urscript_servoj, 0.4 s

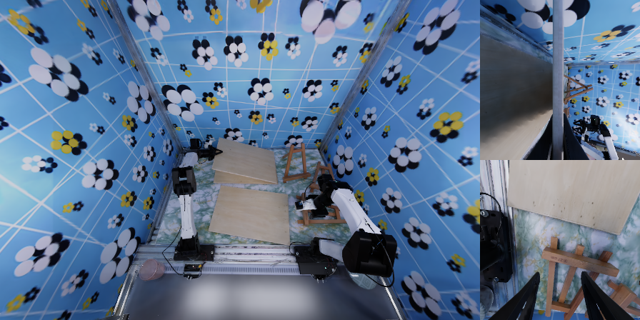R joints -6 71 53 -74 -11 -102, 180 -292 120, -3 20 -98, 100 9 -1, 60. L joints 7 144 120 -23 69 -39, 587 214 139, 34 -90 -28, -1 -30 95, 8. Camera -114 48 905, 64 3 -77, 1 -100 -3
servoj([-0.1093, 1.2436, 0.9196, -1.3002, -0.1891, -1.7798]) # right
rq_move(90) # right
servoj([0.1216, 2.5157, 2.0998, -0.3929, 1.2005, -0.6774]) # left
rq_move(233) # left

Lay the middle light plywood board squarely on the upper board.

servoj([0.1227, 2.5176, 2.1036, -0.4128, 1.2061, -0.6789]) # left
rq_move(255) # left
